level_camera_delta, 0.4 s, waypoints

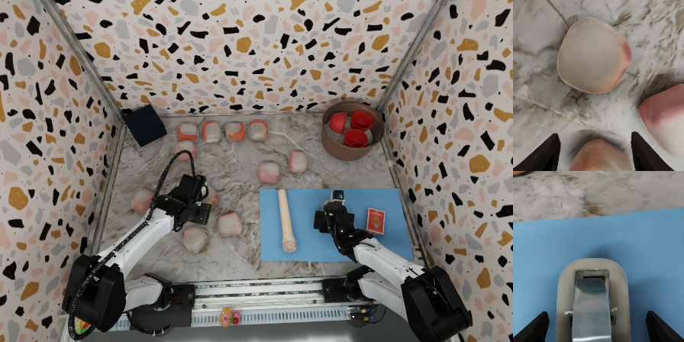R 274 949 348, 7 76 65, 100 -1 -9, 85. L -190 894 341, 8 93 35, 97 0 -23, 60. Camera 978, 1 87 49, 100 -1 0

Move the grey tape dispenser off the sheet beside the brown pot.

R496499503501497502501 L500500500500500500499
